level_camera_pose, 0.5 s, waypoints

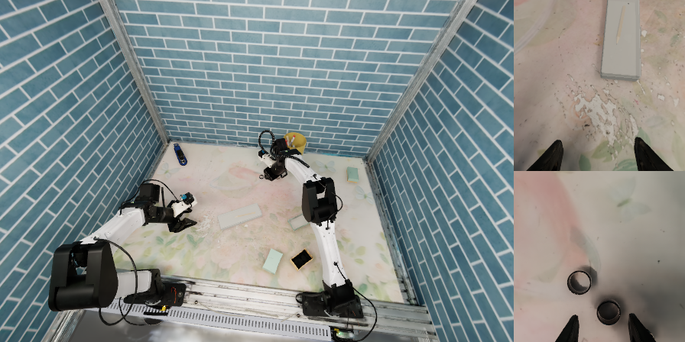R 74 828 657, -31 89 32, 73 0 69, 41. L -249 773 396, 63 71 31, 46 -2 -89, 60. Camera 861, 1 77 64, 100 -2 0
R519707414469589532573500569041 L438693349563571531546498411060

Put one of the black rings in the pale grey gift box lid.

R518707414469590532572501569041
